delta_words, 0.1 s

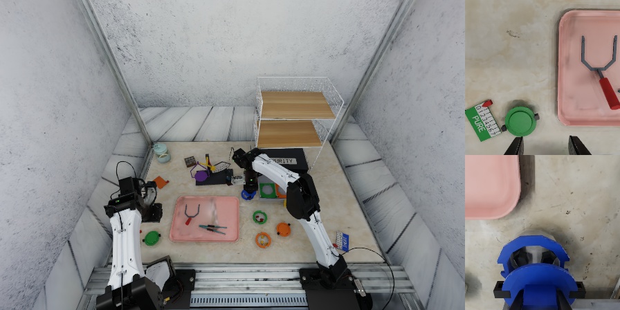R 83 834 503, 4 100 -1, 4 0 100, 24. L -309 734 330, 1 95 32, 100 -1 1, 36. Camera 890, 0 75 66, 100 0 0

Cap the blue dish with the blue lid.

R left 6 up 6 away 2 tipaway 1 ccw 1 tipleft 1 close 7 L right 0 tipaway 0 close 1
